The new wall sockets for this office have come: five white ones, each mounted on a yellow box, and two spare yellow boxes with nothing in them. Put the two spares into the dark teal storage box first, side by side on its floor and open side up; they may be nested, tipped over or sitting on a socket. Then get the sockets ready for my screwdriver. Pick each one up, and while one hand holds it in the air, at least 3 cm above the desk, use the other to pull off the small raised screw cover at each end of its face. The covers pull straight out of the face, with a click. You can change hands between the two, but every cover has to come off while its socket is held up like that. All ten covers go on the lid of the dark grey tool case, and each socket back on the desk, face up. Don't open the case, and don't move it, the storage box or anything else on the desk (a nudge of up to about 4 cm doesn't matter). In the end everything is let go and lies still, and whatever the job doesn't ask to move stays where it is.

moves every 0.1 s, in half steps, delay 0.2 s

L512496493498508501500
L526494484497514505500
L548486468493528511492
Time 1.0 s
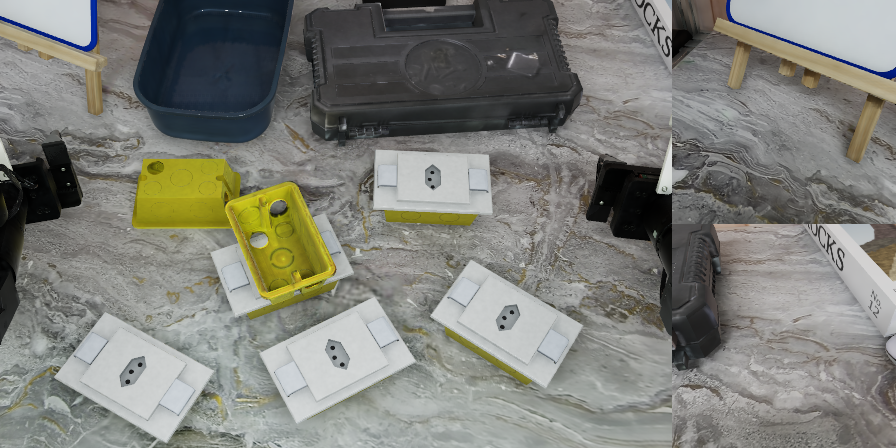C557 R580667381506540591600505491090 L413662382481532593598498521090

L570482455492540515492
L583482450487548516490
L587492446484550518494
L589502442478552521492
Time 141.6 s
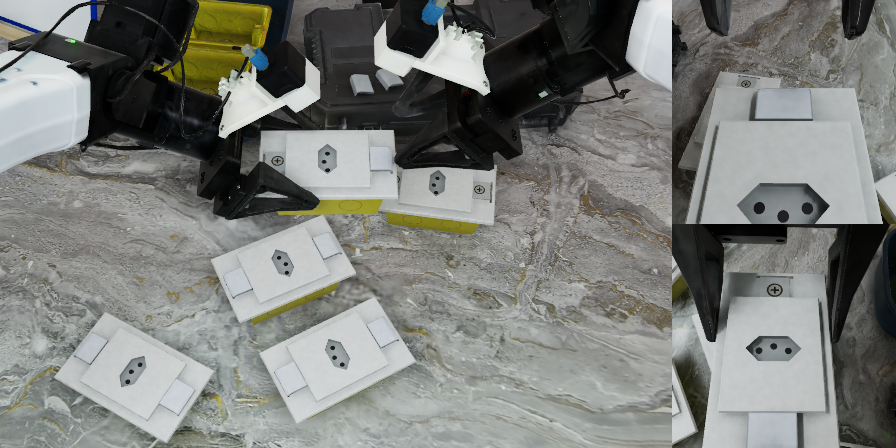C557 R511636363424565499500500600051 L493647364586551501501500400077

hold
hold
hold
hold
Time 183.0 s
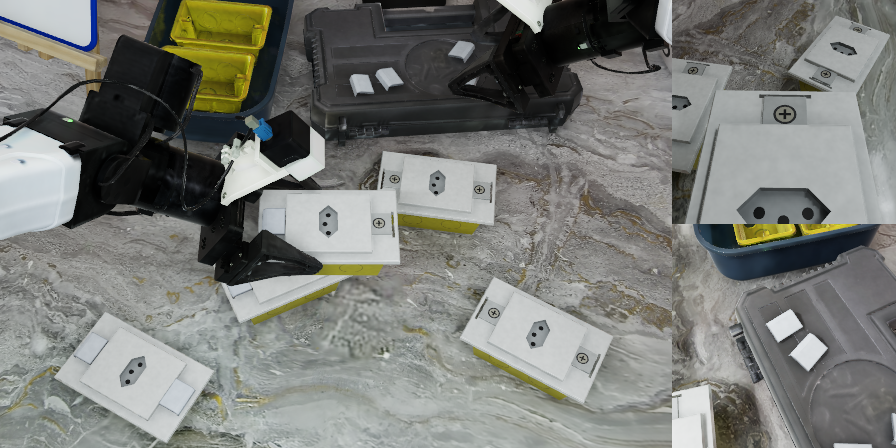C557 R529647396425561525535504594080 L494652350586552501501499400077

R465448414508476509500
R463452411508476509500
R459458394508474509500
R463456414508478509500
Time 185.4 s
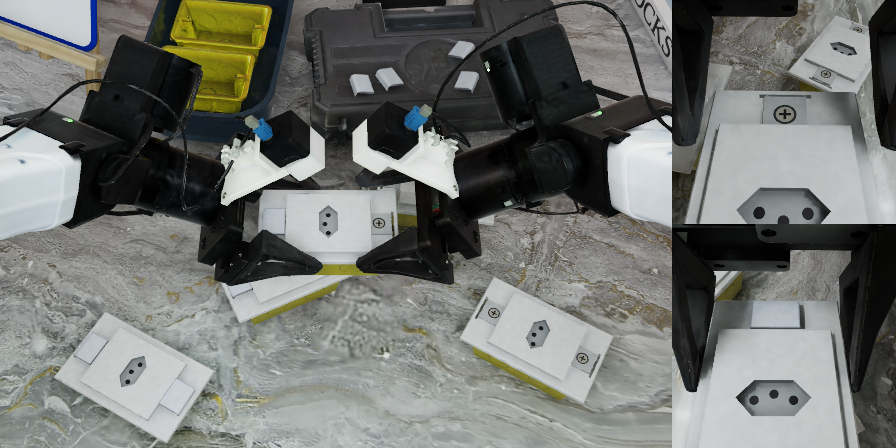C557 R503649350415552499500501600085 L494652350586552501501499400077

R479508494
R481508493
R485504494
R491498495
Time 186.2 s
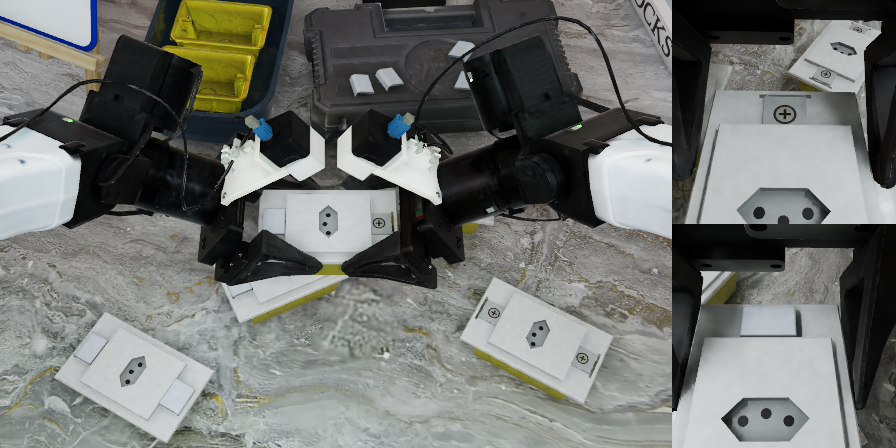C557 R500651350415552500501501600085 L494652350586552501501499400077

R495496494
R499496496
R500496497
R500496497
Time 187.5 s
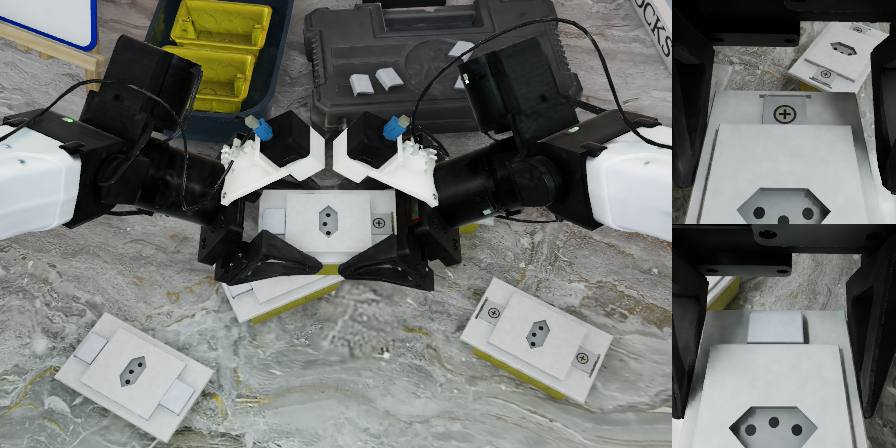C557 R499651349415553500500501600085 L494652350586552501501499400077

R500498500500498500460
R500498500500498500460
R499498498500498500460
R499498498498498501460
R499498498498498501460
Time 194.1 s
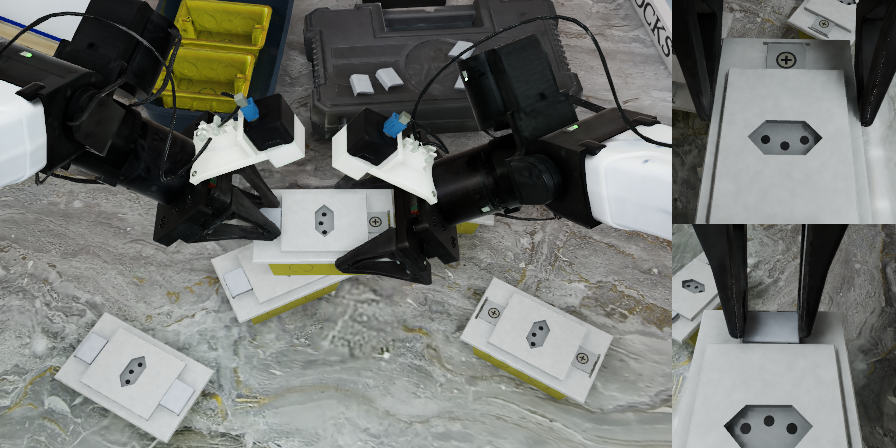C557 R498649349413550498498501600077 L484647349573569500503497400026

R509518498498504491490 L509448505
R512520498497506490490 L511454507
R512526498498506488490 L514458507502500493490
R513528500497506487490 L514462507501500492490
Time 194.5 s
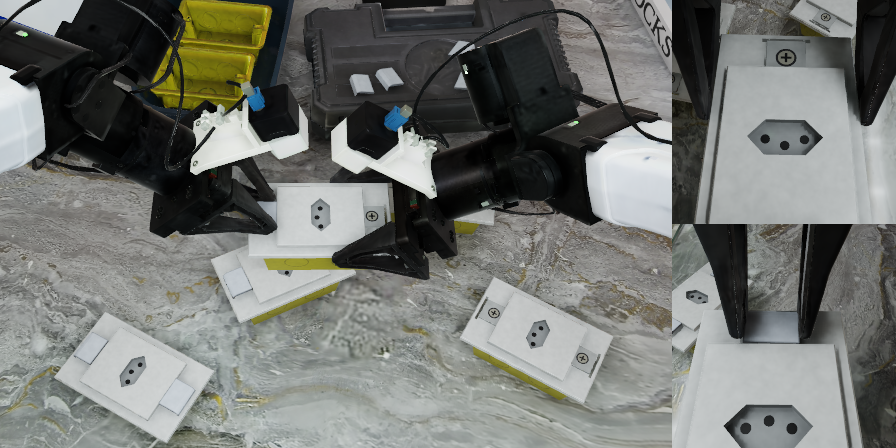C557 R497647349412548498497499600077 L484644349569572501505497400026

R513530500495506488490 L514464507502500490490
R513528500495506488490 L514466507502500490490
R510526500497506490490 L515464506501502489490
R509526498495504491490 L516464507503502487490
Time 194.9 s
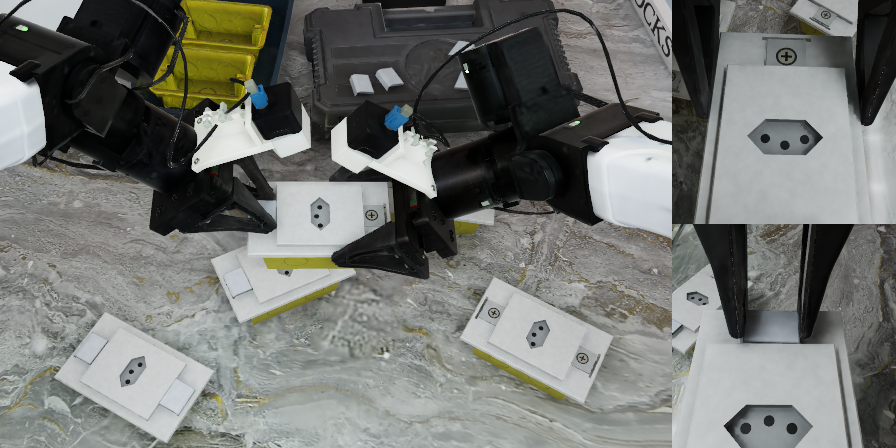C557 R497647349412548498497499600077 L484644349568574501505496400026

R509526498495504491490 L514468507504502489490
R509526498494504492490 L514472504505502488490
R496502501 L508486501504502492490
R485476510503496513490 L504498499
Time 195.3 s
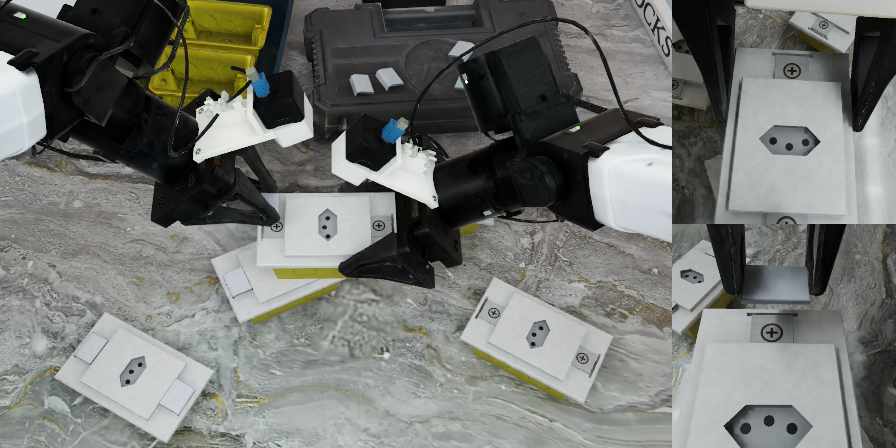C557 R501654347418557499501503600077 L485640350570572500504496400026

R483468511504496515490
R484468508506496513490
R485468507505496512490 L497506500
R488474507503498510490 L497508497
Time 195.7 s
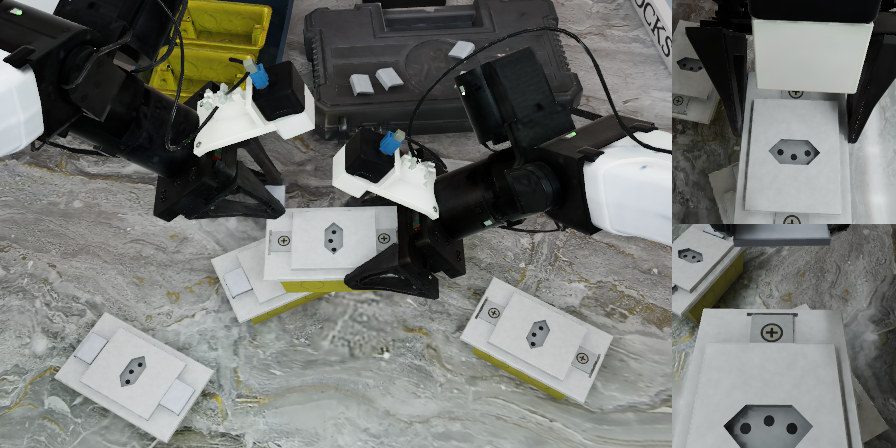C557 R500654348417556499500502600077 L486639350572570501504497400026

R493482504501498507490 L497508497
R497494500 L499506498
hold
hold
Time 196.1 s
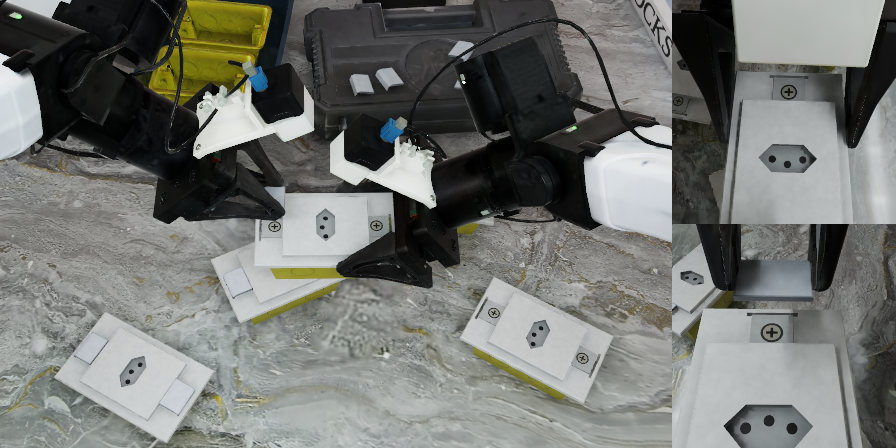C557 R498651349415552499499500600077 L486640349572570501504497400026

hold
hold
R504502489500494497490 L504508523498494501490
R505502478500486497490 L509512545500490500490
R506502464500476497490 L516518573500484500490
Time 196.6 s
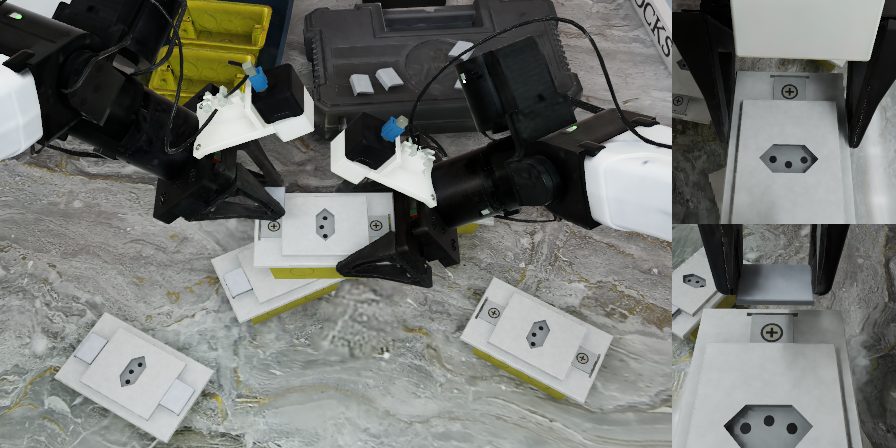C557 R499650349415552498499501600077 L486640350572570501504497400026

R509504451502470496490 L521524594500478500490
R511508444501466494490 L521522610504474499490
R510510453499472496490 L513512588506478501490
R510510450499470496490 L513510591507478499490
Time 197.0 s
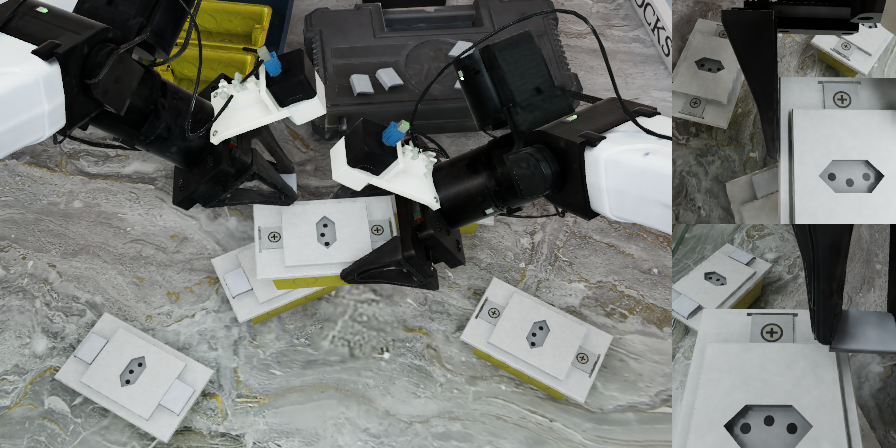C557 R499649345416553490488500599077 L489643358572569504510495401026

R511510444499468496490 L515510597506476501490
R510508437498464494490 L518516612506474501490
R508508447497472497490 L511518592504478502490
R509510445496470495490 L510518590504478502490
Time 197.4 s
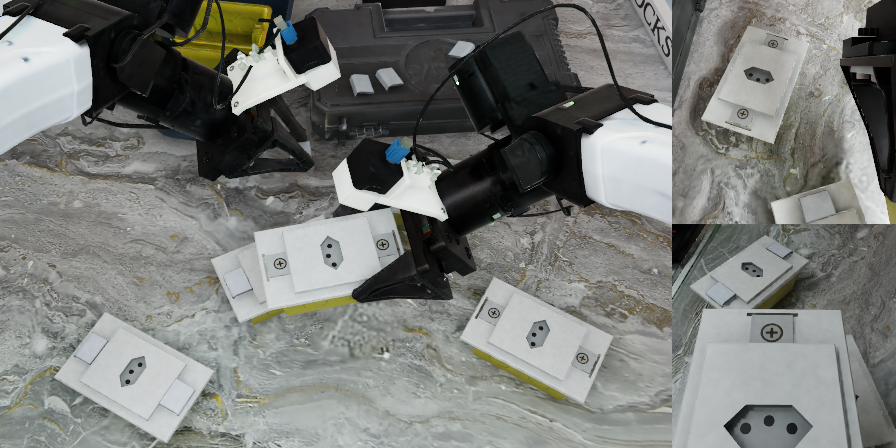C557 R500650340418554481477499597077 L492645369572568511519496402026

R510514440496468495490 L511518595506476501490
R509514435496462495490 L517518611507474499490
R507510442495470497490 L511518592506478501490
R508518447493476498490 L510520593504476502490
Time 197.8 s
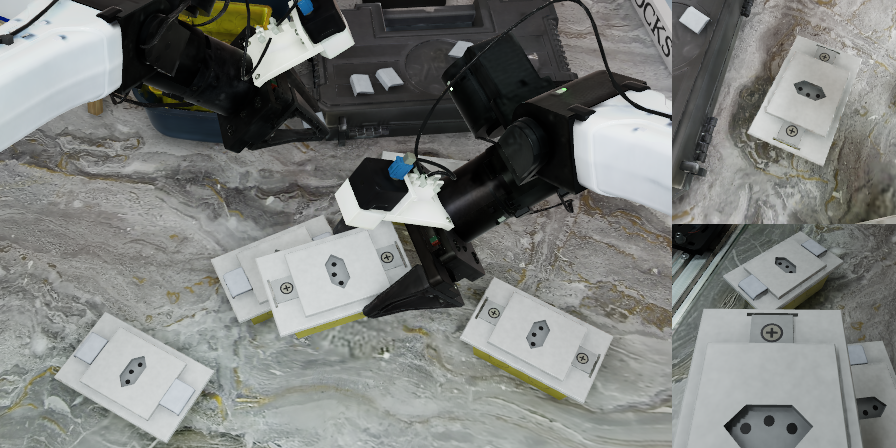C557 R501650337422556473465497594077 L495648380571568518528496404026

R509524451493480498490 L511518598506476501490
R507532452492482496490 L515520612507472499490
R507532455491486495490 L507520590506478501490
R508542457489488496490 L506524589504476502490
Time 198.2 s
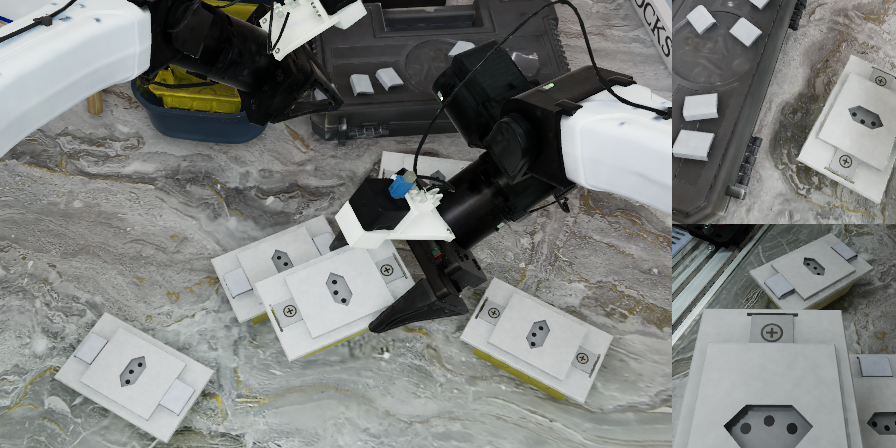C557 R501652334424556468458495591077 L498650392570567525536497407026

R509552461489492496490 L507522596504474502490
R508560465489492496490 L512522612506472501490
R506548469490494498490 L507524590504476502490
R504546473493494498490 L505532587503476503490
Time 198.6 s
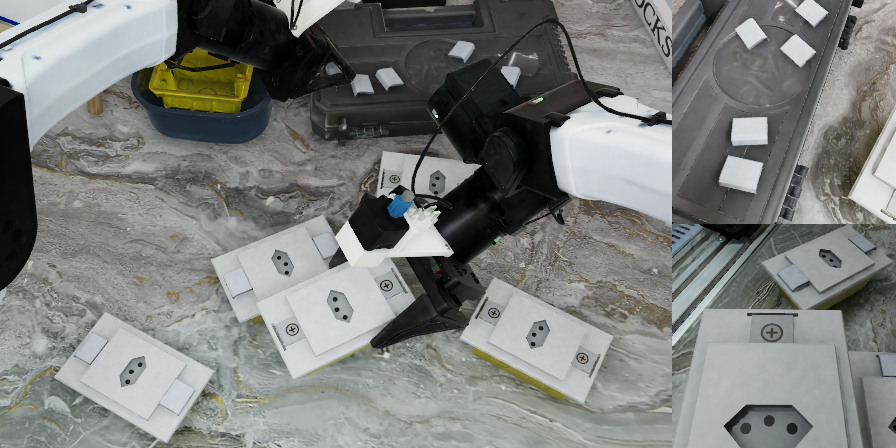C557 R502657332425557465456497590077 L501652403568566532544497410026

R504548473494494499490 L504534590503474503490
R505552472493494498490 L509534596504472502490
R507560471492494496490 L505556581501476502490
R505562472493494498490 L501574567500480503490
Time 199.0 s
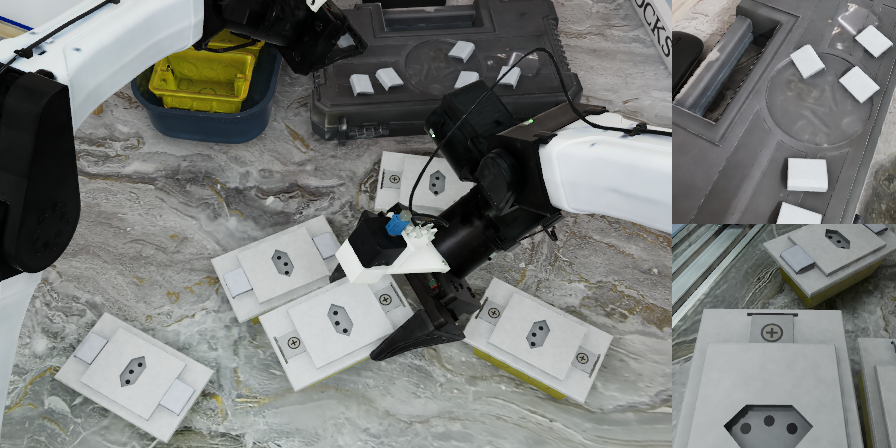C557 R502663332425557465456497590077 L504654415566565539552499415026

R505554472493494498490 L498578548501486504490
R505546472493494498490 L497572537503490503490
R504532473494494499490 L496552529505492503490
R505524472494494499490 L495542525507492502490
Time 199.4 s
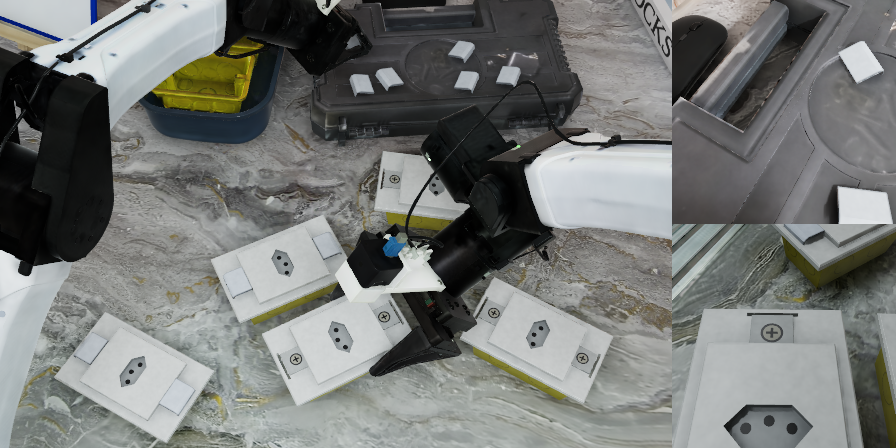C557 R502670332426557465456498590077 L504664420563566541557497418026

R507520471493494498490 L494538521504494502490
R509518467490494498490 L494540518503494503490
R509516467490494498490 L494532518503494503490
R510516465489494496490 L493532516501494504490
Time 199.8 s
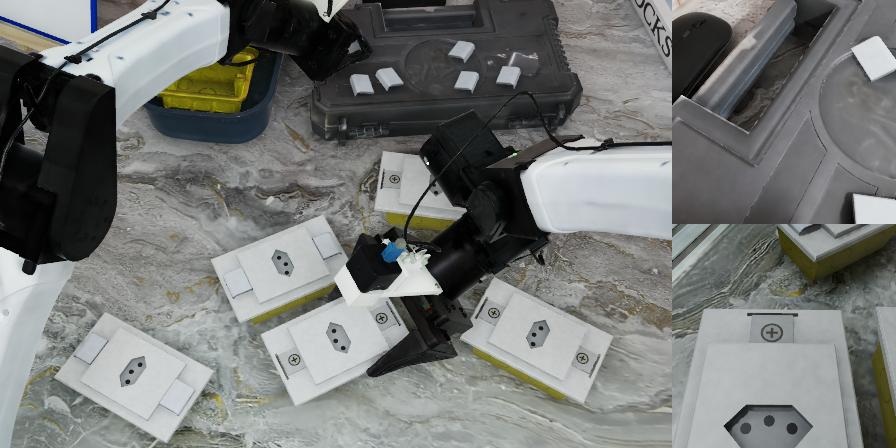C557 R501671332425557466456496590077 L505665421563565543557498418026

R510516465489494496514 L492536515500494503514
R510516465489494496513 L492536515498494504514
R509512470489494496512 L492532512498494504513
R508512478492496494500 L492524509
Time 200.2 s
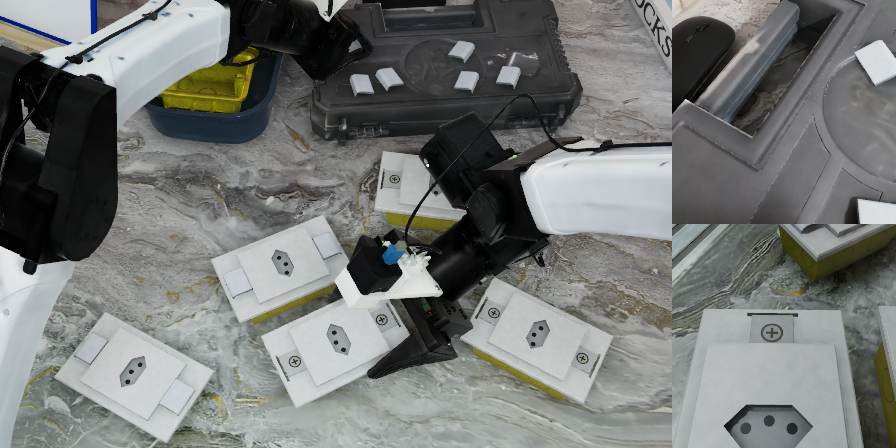C557 R502672331425556464455496589088 L505666422563564544558499419038

R506510485495498494500 L494504508
R508510491498500494500 L497500505
R513486497498500494500 L494486502
R519462505 L492474499
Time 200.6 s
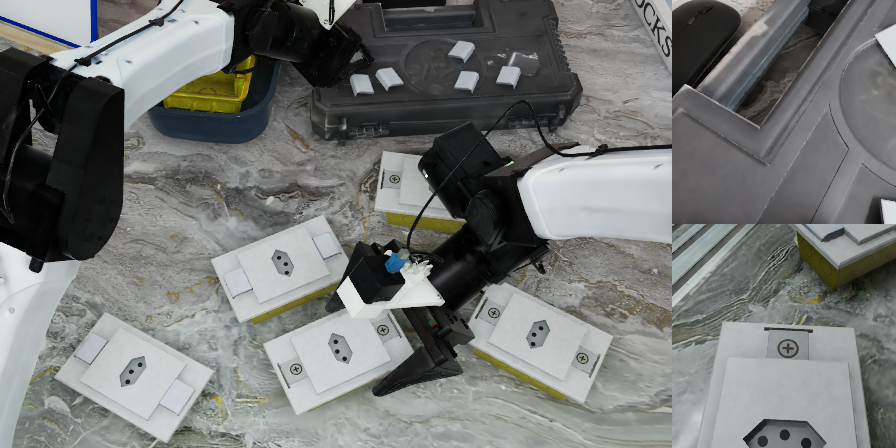C557 R502672328426554461453499588089 L504669423561566544559499420039

R519426513502502496500 L488448495
R516396523507506499500 L485424489
R493406516510522502500 L486410486
R471432503510538502500 L489396486
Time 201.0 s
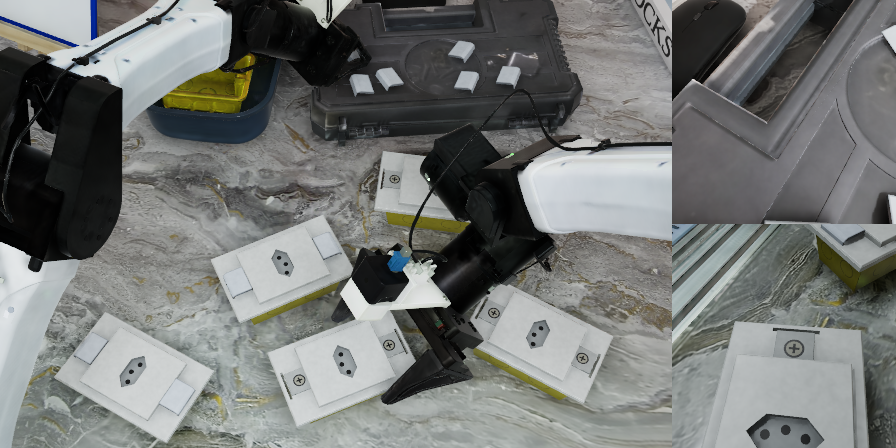C557 R504667327428555458452504588089 L503669423560567544560498420039

R450466492504550502500 L493390488507504496500
R429482496504558502500 L495390491512504495500
R415480516508566506500 L498402491512504495500
R409470531512572511500 L501416492509504495500
